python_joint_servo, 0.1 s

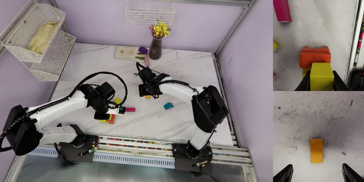R joints 42 103 71 -38 12 28, 313 -56 72, 38 7 -92, 21 -98 1, 81. L joints -39 69 44 -61 9 51, 132 159 80, -3 -19 -98, -100 1 3, 29. Camera -129 -6 832, 50 3 -87, 9 -100 2
right.servo_j([0.730, 1.805, 1.238, -0.655, 0.205, 0.496])
right.gripper.move(0.081)
left.servo_j([-0.676, 1.198, 0.771, -1.065, 0.154, 0.897])
left.gripper.move(0.029)

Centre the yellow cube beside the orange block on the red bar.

left.servo_j([-0.676, 1.235, 0.753, -0.972, 0.150, 0.879])
left.gripper.move(0.016)
